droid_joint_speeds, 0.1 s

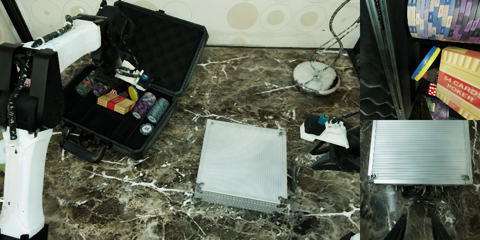R joints -18 86 57 -67 -31 -102, 238 -293 108, 7 53 -85, 99 -15 -1, 36. L joints -14 132 112 -54 -1 102, 507 205 64, 27 -3 -96, -88 39 -26, 2. Camera -130 0 719, 61 3 -79, 4 -100 0

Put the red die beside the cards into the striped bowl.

[0.00, 0.00, 0.00, 0.00, 0.00, 0.00, 0.62, 0.00, 0.00, 0.01, 0.01, 0.00, -0.04, 0.99]
